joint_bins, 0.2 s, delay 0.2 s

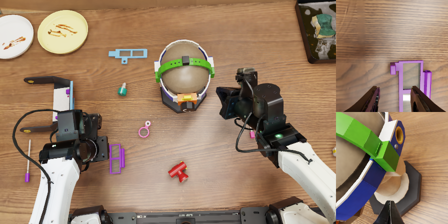R joints 16 73 33 7 -17 21, 348 -103 151, 72 50 -49, 29 -85 -44, 0. L joints 7 66 35 -45 7 3, 218 252 66, 26 -10 -96, 2 -99 11, 31. Camera 36 34 888, 33 1 -94, -3 -100 -3

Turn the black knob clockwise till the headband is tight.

129 127 128 128 129 128 0 128 128 128 128 128 128 88
